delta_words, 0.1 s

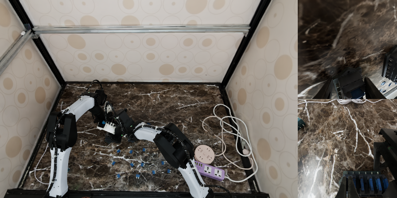R -233 863 428, -78 62 9, 11 0 99, 4. L -233 905 506, 37 92 -17, 91 -39 -12, 50. Camera 929, -1 79 62, 100 1 0

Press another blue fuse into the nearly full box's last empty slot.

R right 1 up 2 near 1 tipaway 0 close 4 L close 6
